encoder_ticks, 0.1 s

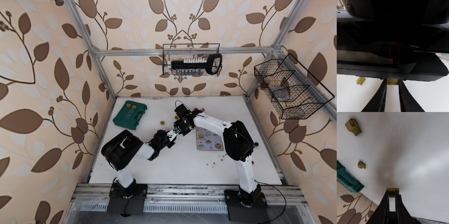R joints 42 124 98 -43 -9 90, 354 53 77, 15 37 -92, -69 -62 -37, 13. L joints -36 100 27 45 -1 22, 335 71 72, 73 -51 -45, -67 -67 -33, 24. Camera -135 51 881, 63 7 -78, 7 -100 -4
2524,3456,3161,1563,1943,3075,13,1643,3182,2350,2559,2037,2301,24

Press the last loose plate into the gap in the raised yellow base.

2524,3463,3174,1541,1967,3066,0,1642,3180,2356,2570,2051,2300,0
